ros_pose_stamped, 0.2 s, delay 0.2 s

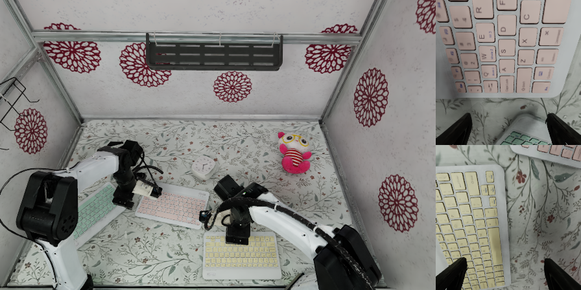R 206 -131 80, 12 8 -99, 99 -7 11, 82. L 336 229 32, -1 1 -100, -98 21 1, 83. Camera -112 -71 881, 63 -1 -77, 0 -100 1
right_pose: {position: {x: 0.2063, y: -0.1308, z: 0.0800}, orientation: {x: 0.728, y: 0.681, z: 0.073, w: 0.011}}
right_gripper: {position: 0.0823}
left_pose: {position: {x: 0.3356, y: 0.2285, z: 0.0317}, orientation: {x: -0.630, y: 0.776, z: 0.005, w: 0.000}}
left_gripper: {position: 0.0828}

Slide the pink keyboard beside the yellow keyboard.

right_pose: {position: {x: 0.2062, y: -0.1311, z: 0.0796}, orientation: {x: 0.729, y: 0.680, z: 0.073, w: 0.011}}
right_gripper: {position: 0.0820}
left_pose: {position: {x: 0.3360, y: 0.2287, z: 0.0126}, orientation: {x: -0.628, y: 0.778, z: 0.006, w: 0.000}}
left_gripper: {position: 0.0819}
